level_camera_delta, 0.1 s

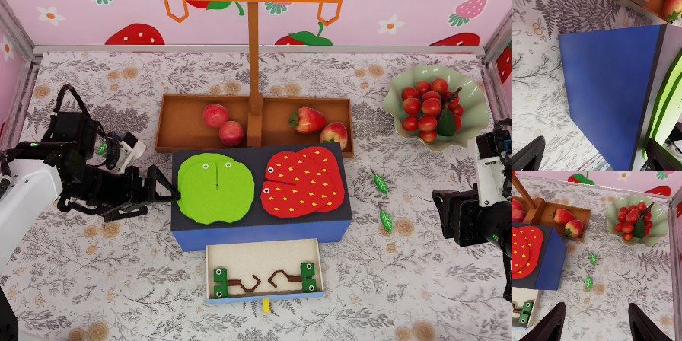R 298 601 245, -12 71 70, 98 0 17, 62. L -190 746 291, 65 76 5, 76 -65 4, 96. Camera 867, -1 90 43, 100 1 0

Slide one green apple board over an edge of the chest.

R500500500500500500499 L502485501500500501499
